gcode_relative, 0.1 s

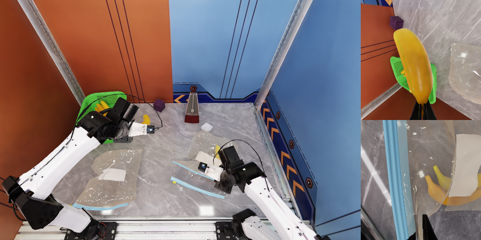R 177 -223 116, 29 19 -94, 89 -40 20, 7. L 327 155 287, 62 6 -78, -78 3 -62, 3. Camera -132 -63 880, 65 0 -76, 0 -100 0

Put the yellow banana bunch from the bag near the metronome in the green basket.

T1 G91 G1 X0.0 Y0.0 Z0.0 A0.0 B0.0 C0.0 S0.0
T2 G91 G1 X6.7 Y6.2 Z-0.8 A0.1 B0.0 C0.7 S0.0
